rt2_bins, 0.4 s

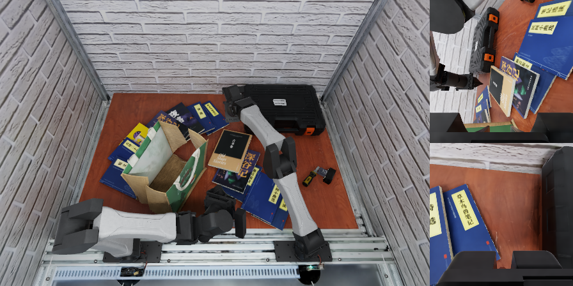R 565 -69 52, 60 7 -79, 11 -99 0, 0. L 177 2 153, 77 -48 -42, -51 -8 -85, 31. Camera -118 25 928, 54 -1 -84, -1 -100 1

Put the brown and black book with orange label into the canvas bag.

0 129 128 128 128 128 128 255 115 131 92 156 120 112 148
